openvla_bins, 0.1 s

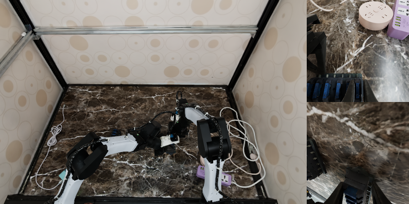R 100 192 991, -39 65 65, 92 23 31, 44. L 93 244 933, 78 39 50, 2 78 -63, 13. Camera 929, -1 -62 -79

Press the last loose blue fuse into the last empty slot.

128 128 128 128 128 128 103 129 128 127 128 128 128 51
